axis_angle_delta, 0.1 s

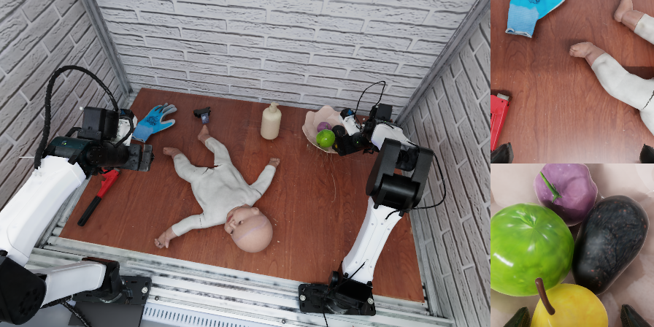R 516 -396 55, 50 23 -84, 41 -91 -1, 63. L 316 269 212, 56 -6 -82, -10 -100 0, 89. Camera -118 -47 846, 56 1 -83, 4 -100 2

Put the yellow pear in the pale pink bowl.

right position: -0.6 -0.1 1.1; rotation: -0.66 -0.55 -0.51 0.2; gripper: 6.3
left rotation: 0.15 0.98 -0.12 0.1; gripper: 9.0
